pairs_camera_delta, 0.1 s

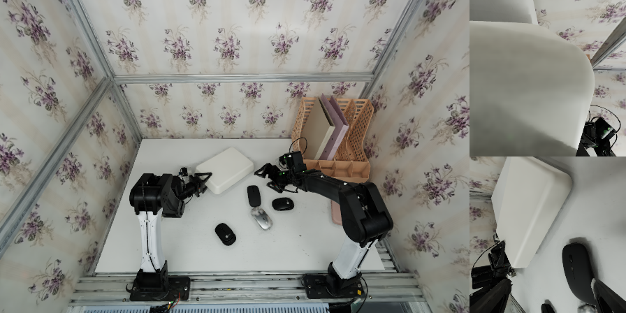R 125 99 947, -66 13 74, 63 62 46, 84. L -118 100 1007, 76 -42 49, 8 -69 -72, 40. Camera 895, 0 -64 -77

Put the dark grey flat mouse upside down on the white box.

R: position x=-5 y=+10 z=+8 rotation rx=-1.0 ry=+9.8 rz=-10.1 grip=+1 | L: position x=+0 y=+1 z=+4 rotation rx=-0.6 ry=-0.4 rz=-0.4 grip=-12
